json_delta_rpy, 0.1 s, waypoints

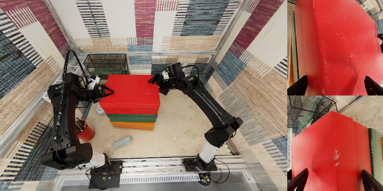R 411 -18 338, 51 60 -62, -11 -67 -74, 92. L 333 267 349, 48 -65 -59, -17 -73 66, 93. Camera -42 57 796, 63 -1 -78, -3 -100 -1

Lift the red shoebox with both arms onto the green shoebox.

{"right": {"position": {"x": 12.1, "y": 23.3, "z": 7.5}, "rotation": {"roll": 5.9, "pitch": -6.7, "yaw": 0.4}}, "left": {"position": {"x": -14.5, "y": -13.9, "z": -3.6}, "rotation": {"roll": -5.8, "pitch": -1.8, "yaw": -4.6}}}
